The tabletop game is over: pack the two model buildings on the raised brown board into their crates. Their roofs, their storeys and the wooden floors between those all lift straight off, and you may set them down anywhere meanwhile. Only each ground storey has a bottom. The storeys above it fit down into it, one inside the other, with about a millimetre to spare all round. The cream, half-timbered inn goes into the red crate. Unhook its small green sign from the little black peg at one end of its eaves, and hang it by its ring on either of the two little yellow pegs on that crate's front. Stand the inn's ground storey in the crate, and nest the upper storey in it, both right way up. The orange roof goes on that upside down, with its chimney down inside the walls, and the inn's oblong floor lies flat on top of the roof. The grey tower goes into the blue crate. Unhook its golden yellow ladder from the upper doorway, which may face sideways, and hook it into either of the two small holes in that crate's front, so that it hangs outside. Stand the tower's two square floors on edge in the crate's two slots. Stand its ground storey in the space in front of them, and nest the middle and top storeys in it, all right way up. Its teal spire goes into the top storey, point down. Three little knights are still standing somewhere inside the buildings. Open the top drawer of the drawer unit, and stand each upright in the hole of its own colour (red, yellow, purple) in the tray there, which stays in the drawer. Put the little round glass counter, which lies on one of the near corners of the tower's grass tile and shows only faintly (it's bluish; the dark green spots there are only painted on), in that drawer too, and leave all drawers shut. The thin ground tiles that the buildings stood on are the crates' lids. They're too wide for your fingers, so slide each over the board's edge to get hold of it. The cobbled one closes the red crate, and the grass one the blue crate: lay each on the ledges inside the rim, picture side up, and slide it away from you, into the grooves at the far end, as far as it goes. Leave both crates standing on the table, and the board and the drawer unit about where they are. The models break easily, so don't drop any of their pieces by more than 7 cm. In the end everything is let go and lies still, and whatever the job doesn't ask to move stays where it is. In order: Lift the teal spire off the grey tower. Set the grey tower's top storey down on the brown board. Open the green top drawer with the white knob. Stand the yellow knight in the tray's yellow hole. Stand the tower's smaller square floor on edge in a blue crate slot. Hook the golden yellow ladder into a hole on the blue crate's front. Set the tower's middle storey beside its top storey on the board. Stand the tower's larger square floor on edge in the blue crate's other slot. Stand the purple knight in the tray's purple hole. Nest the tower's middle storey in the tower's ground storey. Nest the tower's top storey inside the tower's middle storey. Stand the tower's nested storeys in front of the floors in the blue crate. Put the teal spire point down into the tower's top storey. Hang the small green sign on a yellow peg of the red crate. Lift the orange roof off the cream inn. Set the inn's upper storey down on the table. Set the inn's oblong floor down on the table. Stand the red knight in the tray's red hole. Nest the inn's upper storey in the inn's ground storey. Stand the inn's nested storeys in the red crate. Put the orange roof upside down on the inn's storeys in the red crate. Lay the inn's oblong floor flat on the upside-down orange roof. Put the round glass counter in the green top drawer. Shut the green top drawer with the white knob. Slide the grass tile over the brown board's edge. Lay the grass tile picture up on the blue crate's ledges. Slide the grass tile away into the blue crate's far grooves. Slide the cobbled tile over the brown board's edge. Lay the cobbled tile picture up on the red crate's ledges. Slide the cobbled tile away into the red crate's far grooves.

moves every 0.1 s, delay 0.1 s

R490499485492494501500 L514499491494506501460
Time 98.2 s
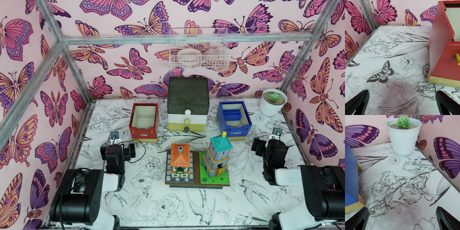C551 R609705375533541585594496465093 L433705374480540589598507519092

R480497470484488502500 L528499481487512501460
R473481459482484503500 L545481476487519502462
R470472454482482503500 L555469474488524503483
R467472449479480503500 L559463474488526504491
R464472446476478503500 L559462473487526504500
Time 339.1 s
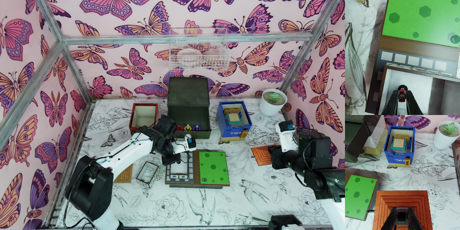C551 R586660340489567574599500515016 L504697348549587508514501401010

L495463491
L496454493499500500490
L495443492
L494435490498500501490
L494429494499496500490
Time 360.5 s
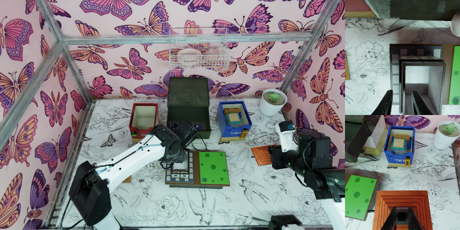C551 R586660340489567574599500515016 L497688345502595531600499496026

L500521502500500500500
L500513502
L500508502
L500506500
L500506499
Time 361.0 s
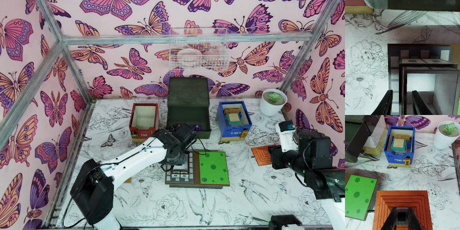C551 R586660340489567574599500515016 L497694346501595531600500496026

L500507499
L500505499
L500503499
hold
hold
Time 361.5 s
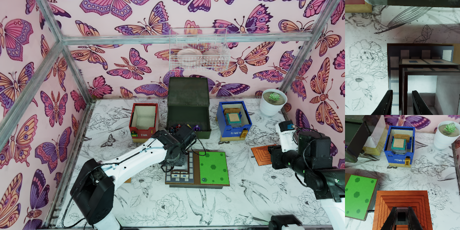C551 R586660340489567574599500515016 L496695346501595531600500496026

hold
hold
hold
L500499500500500500474
L500499500500500500474
L500499500500500500490
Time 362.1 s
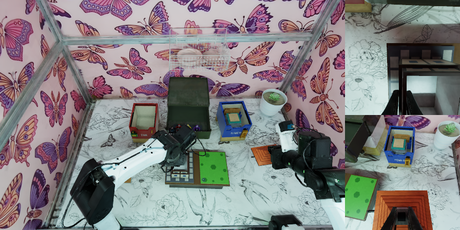C551 R586660340489567574599500515016 L496695346501595531600500496009

L500499500500500500493
L500499500500500500493
L500499500500500500493
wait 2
L498495498
L497492496
L493480491499500501493
L491467487499500502493
L485451483498500502493
L483439481500500501493
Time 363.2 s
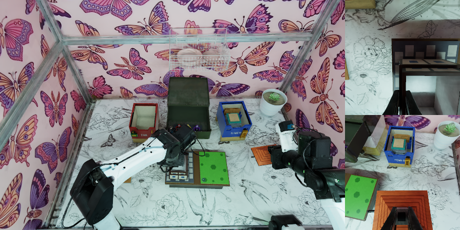C551 R586660340489567574599500515016 L494693344498596527600503496008

L479425479
L475419477501501500493
L472423493502503499493
L468432508504504499493
L463454530505504499493
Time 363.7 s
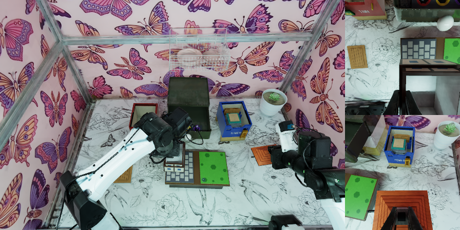C551 R586660340489567574599500515016 L490664341502595531600499494008

L462472546506504500493
L462490559505504501493
L464496567505505501493
L464495573507505500493
L464491575509504499493
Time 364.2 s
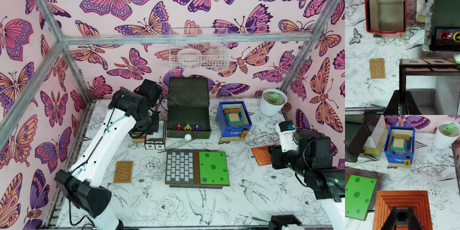C551 R586660340489567574599500515016 L471657360500594534600501498008

L466489575511504498493
L468490574512503498493
L475501573513503498493
L481510572513502498493
L492526562511502498493
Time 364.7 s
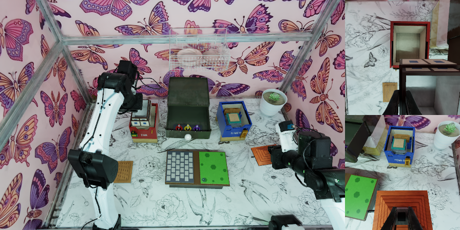C551 R586660340489567574599500515016 L455659387499592540600501500008

L500535556510501498493
L504539541506501498493
L505541532501501498493
L503536524496501498493
L502532518492501498493
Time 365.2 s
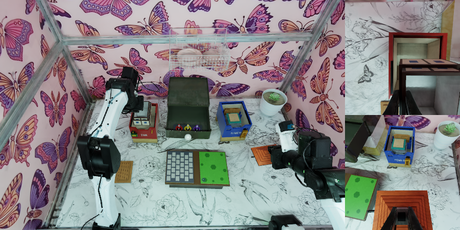C551 R586660340489567574599500515016 L454678400499593537600501499008

L501520518495500498493
L500508517498500498493
L500501512
L500501508
L499498503
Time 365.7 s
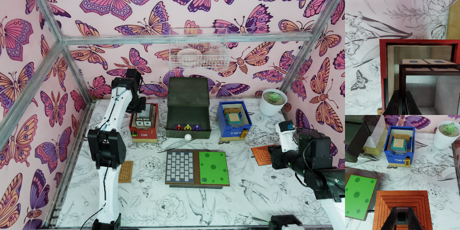C551 R586660340489567574599500515016 L455687406500595530600500498008

L499495503
L499494505
L499494505
L499494505
L500497504
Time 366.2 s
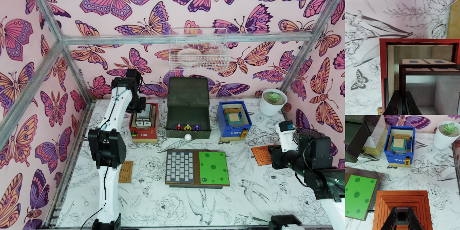C551 R586660340489567574599500515016 L454686406500595530600500498008

L500499502
hold
L501502501
L501502501
L500502501
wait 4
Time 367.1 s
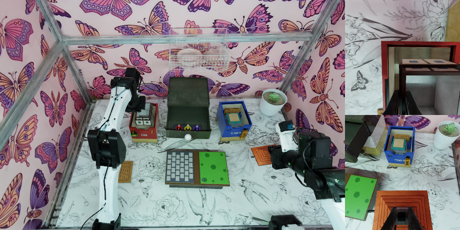C551 R586660340489567574599500515016 L454685407501595531600500499008

hold
hold
hold
hold
hold
hold
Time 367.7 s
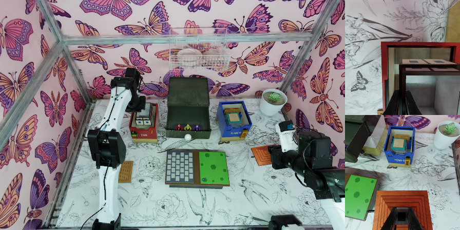C551 R586660340489567574599500515016 L454686407501595531600500498008

hold
L503508505501501501493
L505515509503501501493
L506525509503501501493
L506528507503501501493
L504521507505501501493
L503513508506501500493
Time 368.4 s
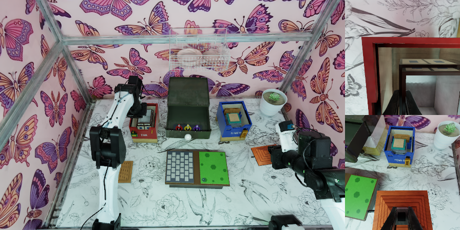C551 R586660340489567574599500515016 L454699407500596527600500498008

L504504507507501500493
L504499506507501500493
L504497503506501500493
L502500499503500501493
L502500498
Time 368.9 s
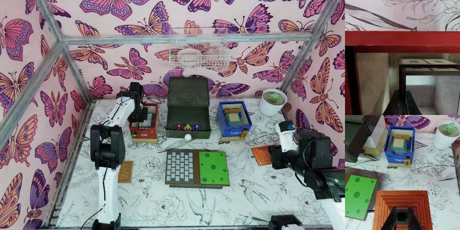C551 R586660340489567574599500515016 L454706407501595530600500498008

L502501498
L502501497
L502501497
L502501497
L502501497
L502501497
L502501497
R481498503493504514500 L502501497499501501514
R461495506486508529500 L503501497499501501509
R440488512480509540500 L503501497499500501507
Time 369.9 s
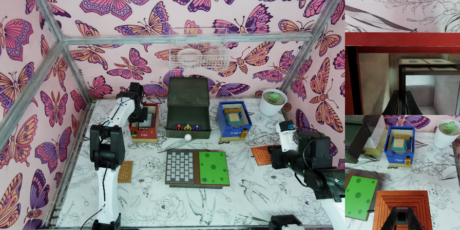C551 R584660340487568572599505514016 L455706408501595531600500497013

R429486516476509547500 L499501496
R425483517474509549500 L498489491496500501500
R423480516474509551500 L497477485494500501500
R421473517476508552500 L498464487495500501500
R420468519477507552500 L500454493
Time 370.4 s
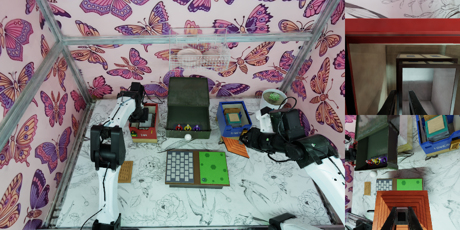C551 R558657348456572554583555495016 L456703406501596528600500497017

R421466521477506552500 L502453500502500499500
R421464522477506552500 L505460503504501497500
R426466519478505548500 L510470499507503492500
R431469516478505545500 L515474496512505487500
R448482510482502533500 L522470486517507482540
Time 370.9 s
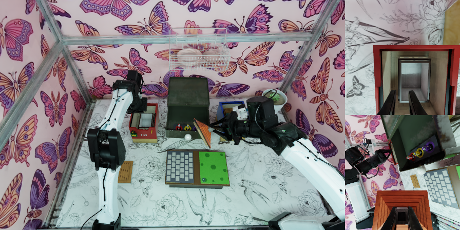C551 R530650357425550543539586468016 L457689407504594534600498496017

R462496504485500522500 L526454485525509478540
R477498501491499513500 L530440483532510473532
R486497499496499508500 L533437481534511470512
R491496498499498505500 L536439473535512466506
R493498497499498504500 L539439469535513464500
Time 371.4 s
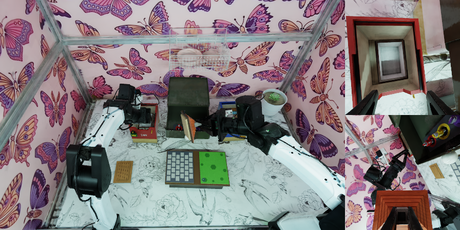C551 R520648360417539540519587454016 L464683391530582549595474484067

R494500496499497503500 L542437462537514461500
R494501496499497502500 L543432458538514459500
R495501497500497501500 L541430456539514460500
R496501498 L538427457540514461500
R498502499 L535427459539513464500
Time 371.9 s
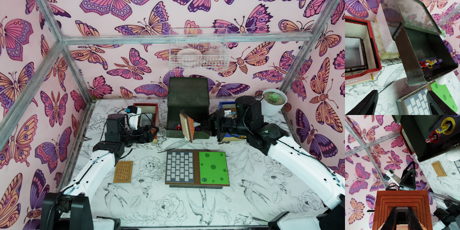C551 R519648359415536538517587454016 L476674371563542565575446462067

R499502500 L532428459538512466500
R500502500 L528429458538511468500
L524430457538510469500
L521433459536509471500
L519436463534507473500
